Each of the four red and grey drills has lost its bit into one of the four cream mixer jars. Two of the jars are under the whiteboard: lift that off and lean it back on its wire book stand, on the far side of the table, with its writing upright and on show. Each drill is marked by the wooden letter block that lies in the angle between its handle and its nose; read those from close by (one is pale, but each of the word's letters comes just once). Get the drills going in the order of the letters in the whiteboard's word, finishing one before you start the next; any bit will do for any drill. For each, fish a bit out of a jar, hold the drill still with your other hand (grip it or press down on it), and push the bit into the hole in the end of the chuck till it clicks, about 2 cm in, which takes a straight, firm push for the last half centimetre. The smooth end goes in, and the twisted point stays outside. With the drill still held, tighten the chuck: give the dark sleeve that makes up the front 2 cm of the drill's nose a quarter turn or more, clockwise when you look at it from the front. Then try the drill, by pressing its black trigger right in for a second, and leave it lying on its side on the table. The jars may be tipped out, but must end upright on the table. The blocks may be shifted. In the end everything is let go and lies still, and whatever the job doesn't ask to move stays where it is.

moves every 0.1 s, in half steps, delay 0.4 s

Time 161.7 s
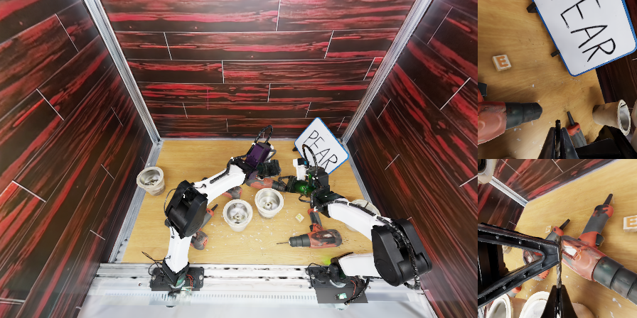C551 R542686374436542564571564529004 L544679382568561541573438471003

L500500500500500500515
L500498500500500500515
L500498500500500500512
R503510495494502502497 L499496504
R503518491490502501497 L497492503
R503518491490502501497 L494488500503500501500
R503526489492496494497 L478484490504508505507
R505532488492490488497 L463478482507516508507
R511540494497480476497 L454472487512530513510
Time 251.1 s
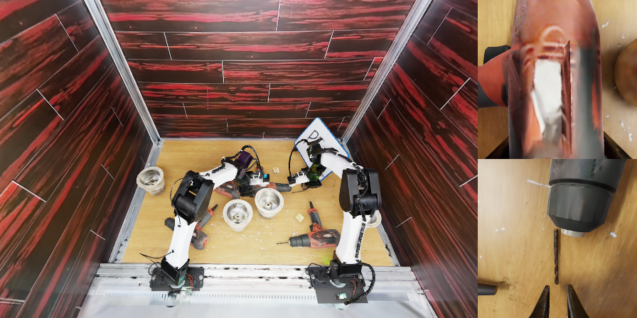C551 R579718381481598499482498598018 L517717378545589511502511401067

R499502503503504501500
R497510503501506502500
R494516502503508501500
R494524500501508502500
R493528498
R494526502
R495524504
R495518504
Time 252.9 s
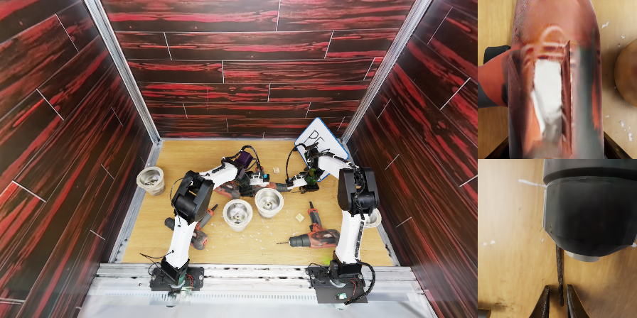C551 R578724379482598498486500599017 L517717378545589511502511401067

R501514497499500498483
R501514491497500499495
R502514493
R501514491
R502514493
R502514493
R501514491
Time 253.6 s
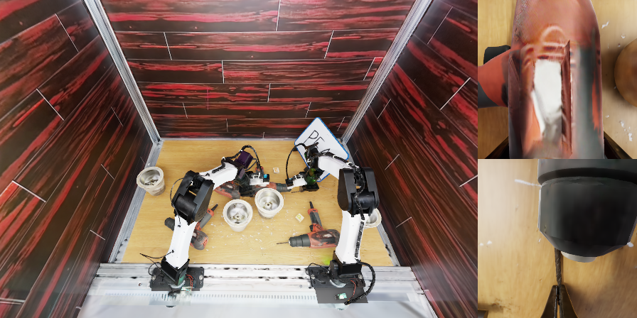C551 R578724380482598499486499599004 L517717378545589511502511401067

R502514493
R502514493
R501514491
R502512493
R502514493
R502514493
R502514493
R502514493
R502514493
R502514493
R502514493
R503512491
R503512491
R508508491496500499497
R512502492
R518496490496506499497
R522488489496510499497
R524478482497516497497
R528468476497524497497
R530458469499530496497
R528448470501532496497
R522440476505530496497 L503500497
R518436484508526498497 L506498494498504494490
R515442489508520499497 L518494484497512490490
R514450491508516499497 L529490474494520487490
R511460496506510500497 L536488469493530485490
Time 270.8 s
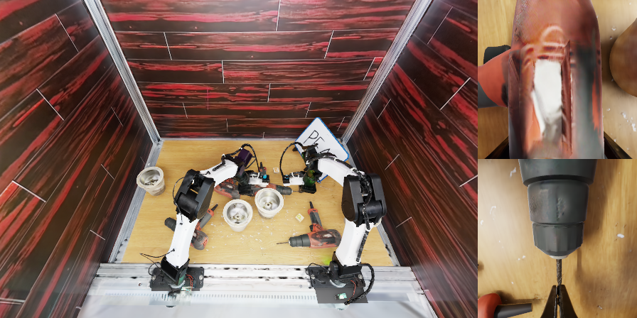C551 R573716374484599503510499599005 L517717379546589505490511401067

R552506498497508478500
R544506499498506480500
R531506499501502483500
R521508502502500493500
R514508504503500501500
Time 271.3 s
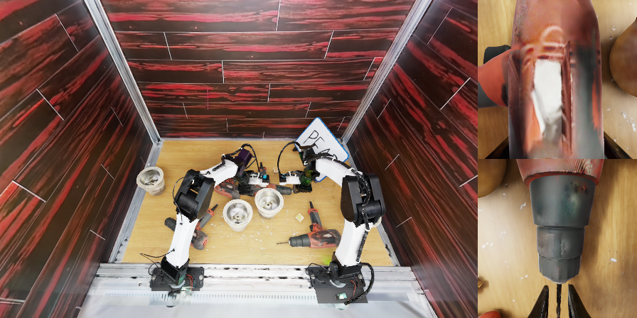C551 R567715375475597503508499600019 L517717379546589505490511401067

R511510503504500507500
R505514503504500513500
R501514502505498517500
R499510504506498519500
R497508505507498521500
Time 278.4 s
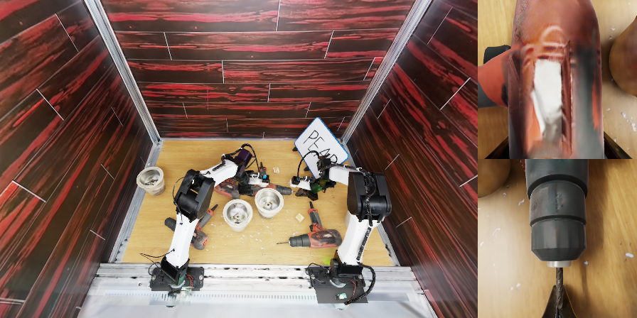C551 R570724374440580507513501599002 L517717379546588505490511401067

R388552420473470515499 L593576391472532484490
R389552422473470515499 L593576391472530484490
R391552421474472517499 L592570395472530484490
R392552423474472519499 L592564395473530481490
R392552423476472518499 L593562397473530481490
R392552423476472518499 L593562397473530481490
R392552423476472518499 L593562397473530481490
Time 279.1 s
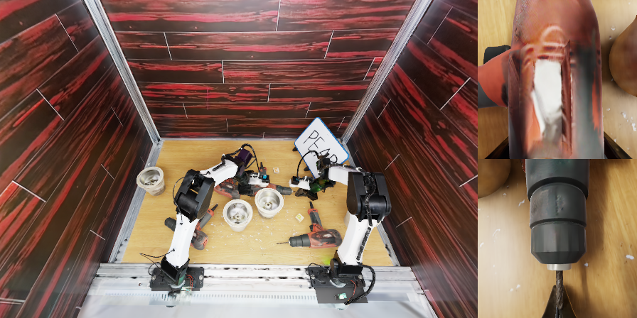C551 R570724374441580507513501599002 L517717379546589505489511401067

R392552423474472519499 L593562397473530481490
R392552423474472519499 L593562397473530481490
R392552423476472518499 L593562397473530481490
R392550425476472518499 L593562397473530481490
R392550423476472518499 L592562395473530481490
R392552423476472518499 L593562397473530481490
R392552423476472518499 L593562397473530481490
R500500500500500500499 L500500500500500500490
hold
R503500501 L499512498
L505512496
L505512496
R500500500500500500499 L508512493
L508512493
L508512493
L508512493
L506512494
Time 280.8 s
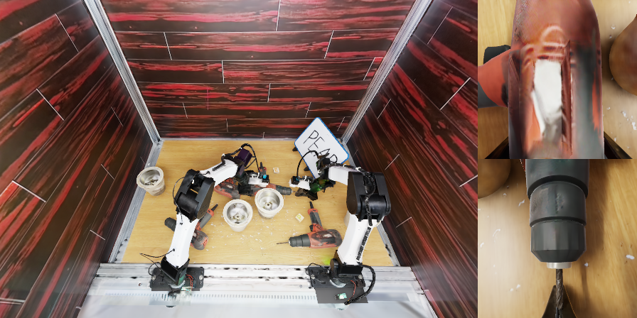C551 R570724374441580507513501599002 L516717379546589505489511401067

L506512494
L508512493
L508512493
L508512493
L508512493
L508512493
L508512493
L508512493
L508512493
L508512493
L508512493
L507508496
L502502499500500500490
L500500500
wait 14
R486502496501498508499 L512508490497504497490
R470502491499494517499 L520512483494506494490
R443502480495488525499 L537526463489512491490
R414502467492482534499 L554540445484516488490
R392502459489478539499 L564550431481520487490
R372502446486474542499 L579564412476526485490
R349502435483468545499 L594576392471532482490
R352502436483468545499 L592572395472530484490
R353502435483468545499 L591570396472530484490
R353502435483468545499 L591562397473530481490
R355502435483470545499 L591562397473530481490
R355502435483470545499 L591562397473530481490
R355502435483470545499 L591562397473530481490
R355500439483470545499 L591562397473530481490
R355500439485470545499 L591562397473530481490
R354500437483468545499 L591562397473530481490
R356502437483468545499 L591562397473530481490
R356500437483468545499 L591562397473530481490
R355502435483468545499 L591562397473530481490
R355502435483468545499 L591562397473530481490
R500500500500500500499 L500500500500500500490
hold
R495498497 L499512498
R493498498 L499508504
R493500498 L499506503
R498500501500500500499 L504506499
R500500500 L505508496
L505508496
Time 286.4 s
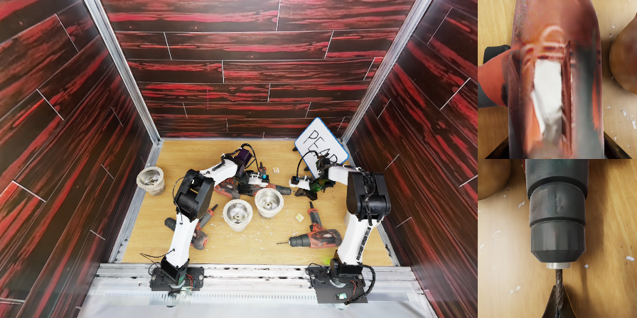C551 R569724374440580507513501599002 L516717379546589505489511401067

L505508496
L505508496
L505508496
L505508496
L505508496
L505508496
L505508496
L505508496
L505506496
L505508496
L505508496
L505508496
L505508496
L503506497
L502502499500500500490
L500500500
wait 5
R491504497499498503499 L506506494497502497490
R483506493 L513510488496504493490
R483506493 L513508489496504493490
R483506493 L513508488496504493490
R485506492497496503499 L513508488496504493490
R484506490497496503499 L513508488496504493490
R484506490497496503499 L513508489496504493490
R483506493 L513508488496504493490
R483506493 L513508488496504493490
R485506492 L513510488496504493490
R483506493 L513508489496504493490
R483506493 L513508488496504493490
R483506493 L513508488496504493490
R485506492 L513508489496504493490
R462512481494492513499 L527520473491508492490
R440518471490486522499 L544530459488514489490
R420522458486482530499 L553542443483518486490
R401526446484478536499 L564552431481520485490
R403528447484478528499 L562552432481520487490
R406526450484478522499 L563550434481520487490
R383532435478472524499 L577562412476526485490
R383532435478472524499 L577562412476526485490
R384536432478474524499 L577560412476524485490
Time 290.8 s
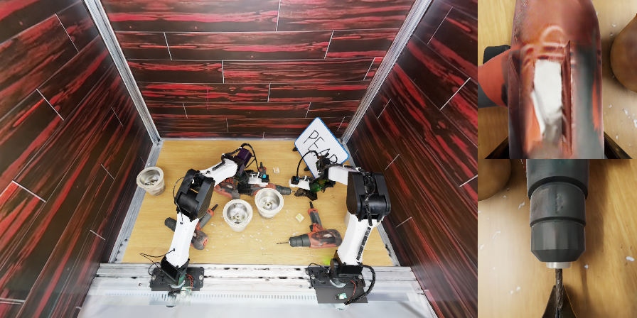C551 R569724374440580507513501599002 L516717379546589504488511401067

R386534431479474526499 L575560413476524485490
R386532433479474526499 L575562413476524485490
R387532435479474526499 L575560413476524485490
R387532435479474526499 L575560413476524485490
R387532435479474526499 L575562413476524485490
R387532435479474526499 L575560413476524485490
R387532435479474526499 L575560413476524485490
R387532435481474525499 L575560413474524485490
R387532435481474525499 L575562413474524485490
R387532435479474526499 L575560413476524485490
R387532435479474526499 L575560413474524485490
R500500500500500500499 L500500500500500500490
hold
R502502499 L501500502
L500496506
L500496506
R500500500500500500499 L505496503
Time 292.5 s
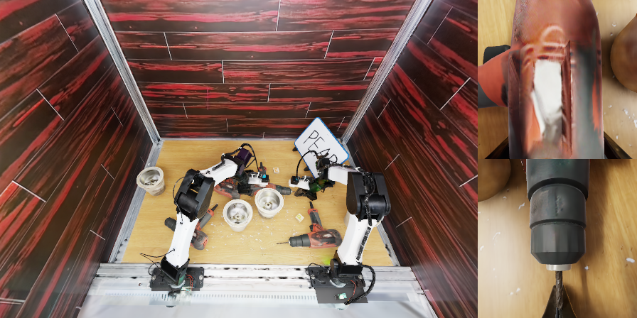C551 R569724374440580507513501599002 L516717379546589505488511401067

L504496501
L504496501
L504496501
L504496501
L504496501
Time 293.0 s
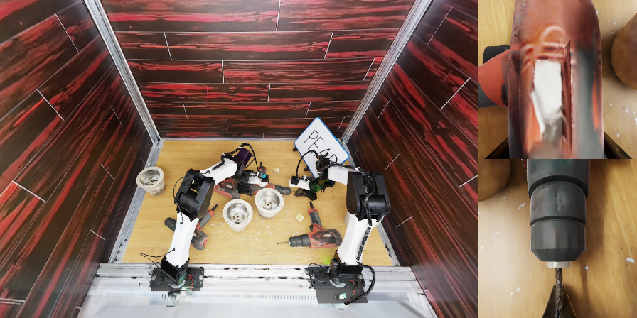C551 R569724374440580507513502599002 L516717380545589504488511401067

L506496500
L504496501
L504496501
L506496500
L506496500
L504496501
L504496501
L504496501
L504496501
L504496501
L504498501
L502498499500500500490
L500500500
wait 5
R500498500500500500521 L500498500500500500514
R500498500500500500521 L500498500500500500513
R499498498498500501515 L500498500500500500512
R498498488 L508486504502500493500
R500494485492500501500 L508472506501500491500
R500492481490500501500 L507468502499500492500
R502476479490500501500 L502446499498500492500
R505458482492498501500 L494426495498500492500
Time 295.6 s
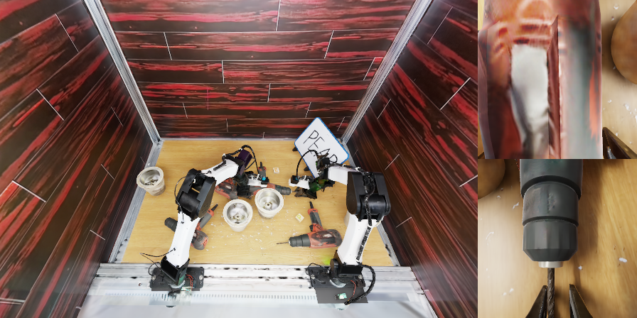C551 R569724375440580509513499599022 L514720378541591502487508401079

R506436487492502501500 L492396494498496492494
R508416499497506499500 L493368498499492490494
R497398509502516493506 L493340485501482489487
R496408514506514494506 L505350488506484486490
R483400514508520491500 L513332475509478482494
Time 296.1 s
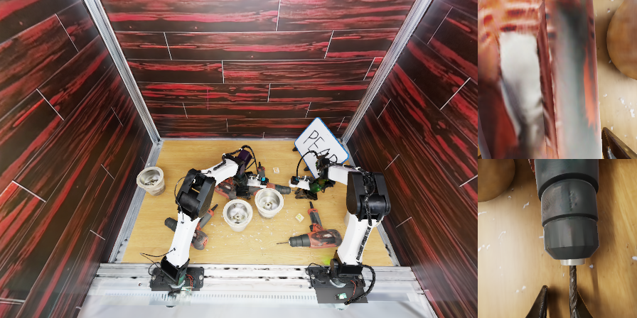C551 R569723372441580503513506599022 L512720377537593500486506401078

R486422515507516496500 L527354485512484477491
R470414510508522491500 L528354462511476482491
R455402510508526487500 L528354436512470484495
R462410514512522490507 L531370446511474482491
R463412516512522492507 L528380443513474481492
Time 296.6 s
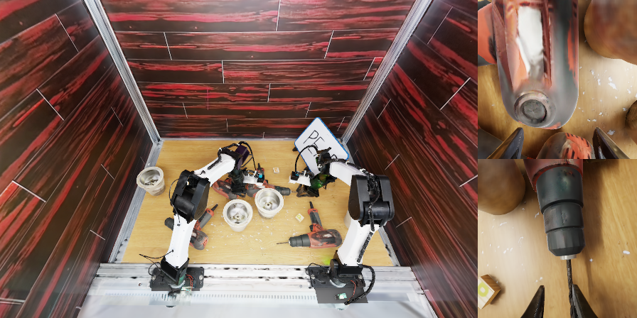C551 R568714370446584502519510598027 L505710373529596497494499400063

R469422514512526492500 L525396446513474481495
R463422510512526490500 L519410433510472484500
R455414510514524491500 L516416419508472485492
R454412513517526493500 L516428405504474486492
R459416515517528493500 L511440398500474487500
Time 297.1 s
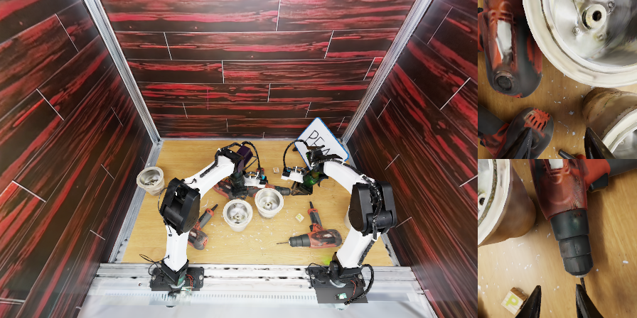C551 R561705368454589504529511595034 L504698361523597501504500400049

R473430515518524496500 L512452420496478487500
R471438514518520498500 L512468419492480488500
R469442514521520500500 L509478422492482488500
R462444512521516502500 L507484416492484488500
R462442514522514503500 L507486418490486488500
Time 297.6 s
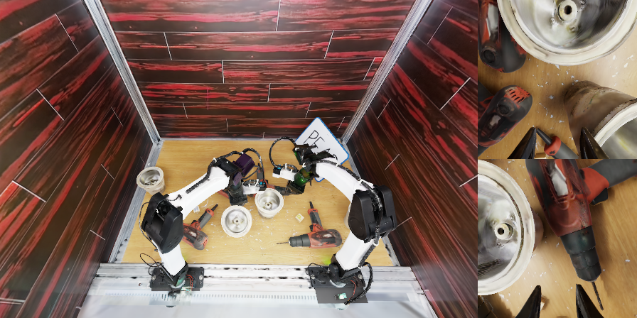C551 R552699365464593507541509591034 L501690348518598511517508402040

R471444520523512507500 L518470450497486484500
R468450519520508510500 L531450473506486473500
R465452515519504513500 L536444482511490469500
R462456512519500515500 L536448482509492468500
R459458509518498515500 L539450483509494468500
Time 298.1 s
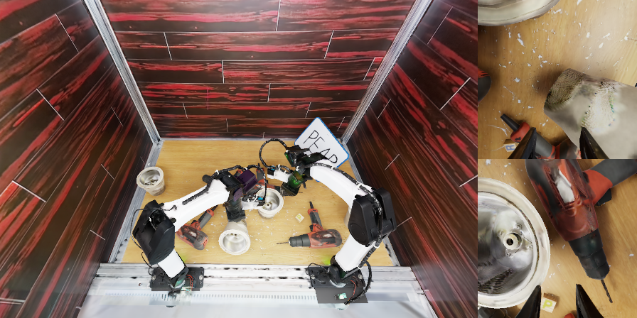C551 R548697363472596510548505588034 L497695334508600504522502402040

R458460507516498516500 L539452485509494468500
R459466503514496517500 L539452485509494468500
R458468499512496517500 L542450487509494468500
R458470499510494518500 L544448492508494466500
R461472498507494517500 L545448496508494466500
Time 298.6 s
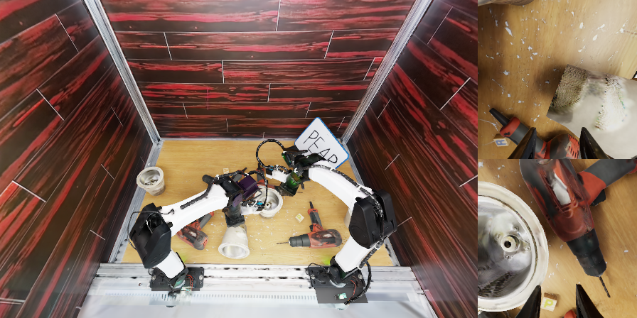C551 R547696363477596514552500586034 L495696329504600504524503403040

R463474497507494517500 L544448499508494466500
R465474496505494517500 L544448501508494466500
R465474496505494517500 L544448501508494466500
R465474496505494517500 L544446501508494466500
R467476496505494517500 L542450499506496467500
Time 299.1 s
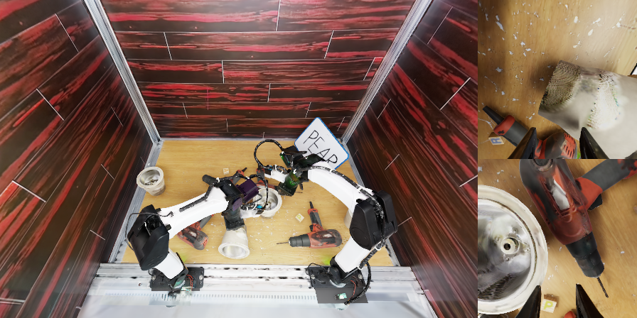C551 R546695363478596517552497585034 L495697326503600504524503403040

R474480498503496516500 L536462501504498473500
R485488500501498510500 L528474502503500482500
R497494503 L518486503501500489500
R503498503 L509494503
R506498505 L503498501
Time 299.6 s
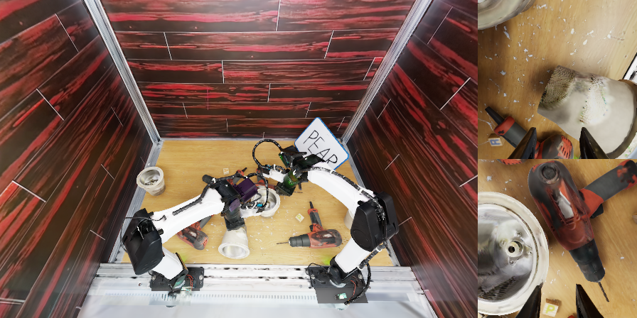C551 R543693363473595519551497586034 L497692326511599506527503404040

R508500504
R508500504
R508500504
R508500504
R506500505
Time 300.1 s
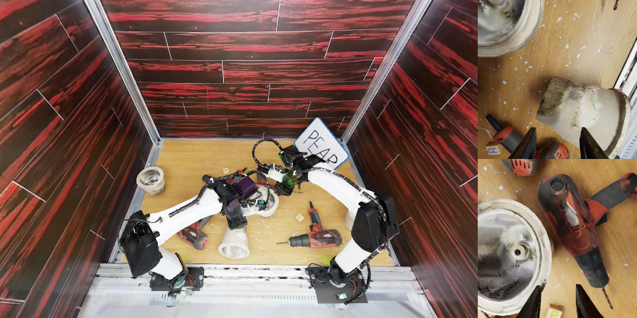C551 R541692363469593518550499587034 L500690326518598506527501404040

R505500503
R505500503
R503500503 L496496499503494501500
L493494498503488501500
R496500501 L488482487508476499500
R489500499502504499500 L482472476512466498500
R482502497 L475464462516456497500
R475502495 L464470453516450497500
R474502498504500499500 L456484447514444498500
R475502502 L450496449514442498500
R482502508 L449506451516438497500
